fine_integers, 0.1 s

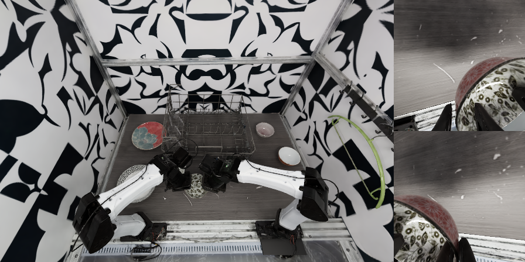R 156 13 123, 5 27 -96, -17 -95 -28, 5. L 159 114 127, -1 -30 -95, 3 -95 30, 26. Camera -120 67 885, 63 -1 -78, -2 -100 0
15551,1313,12290,-28512,2516,-321,478,15906,11443,12653,28349,361,-143,2554

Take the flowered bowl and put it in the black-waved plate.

15618,1271,12263,-28518,2563,-345,0,16093,11524,12171,28534,335,15,1065
